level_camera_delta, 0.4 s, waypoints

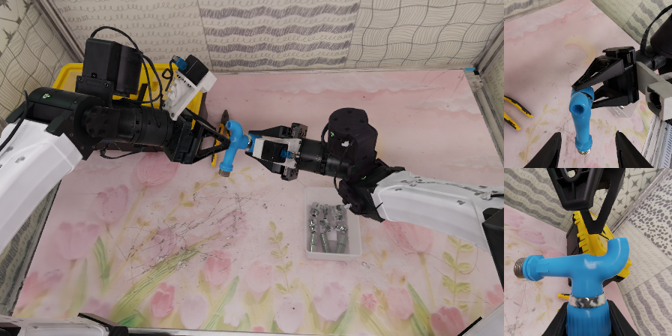R -30 505 349, -92 14 37, 23 -58 78, 37. L -94 443 323, 74 63 24, 54 -33 -78, 53. Camera 703, -6 86 50, 100 7 0

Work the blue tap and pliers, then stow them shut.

R500502501499501499463 L521525513501495501499
